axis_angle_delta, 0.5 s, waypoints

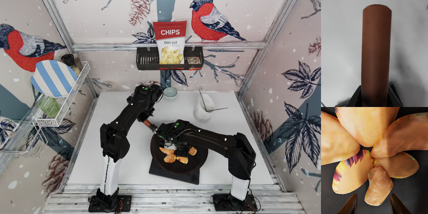R 229 -75 111, 15 -29 -95, 97 -15 20, 46. L 390 162 182, 19 29 -94, 80 -60 -2, 31. Camera -119 51 884, 64 0 -77, -1 -100 -1

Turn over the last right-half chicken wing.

right position: 0.3 -1.2 -1.0; rotation: -0.19 -0.01 -0.98 4.4; gripper: 3.8
left position: 0.0 0.0 0.0; gripper: 2.5
